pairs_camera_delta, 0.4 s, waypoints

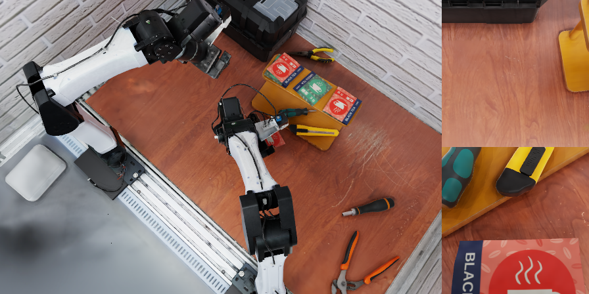R 138 -28 940, 59 -2 81, 40 87 -27, 77. L -23 -245 798, 38 -19 90, 76 63 -19, 88. Camera 957, 0 -29 -96

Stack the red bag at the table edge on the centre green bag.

R: position x=+60 y=-93 z=-108 rotation rx=+2.9 ry=-0.9 rz=-20.9 grip=-6 | L: position x=+0 y=+0 z=+0 rotation rx=-0.1 ry=+0.0 rz=+0.0 grip=+1
